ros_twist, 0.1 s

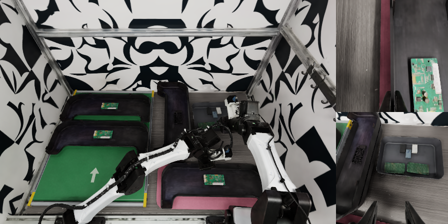R 373 -298 216, 65 17 -74, 16 -98 -9, 37. L 242 -256 58, -6 -51 -86, -100 1 6, 4. Camera -104 -43 911, 61 -1 -79, -1 -100 1

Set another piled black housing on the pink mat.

right_twist: {linear: {x: 0.000, y: 0.000, z: 0.000}, angular: {x: 0.00, y: 0.00, z: 0.00}}
right_gripper: {position: 0.036}
left_twist: {linear: {x: 0.000, y: 0.000, z: 0.000}, angular: {x: 0.02, y: 0.02, z: 0.02}}
left_gripper: {position: 0.000}
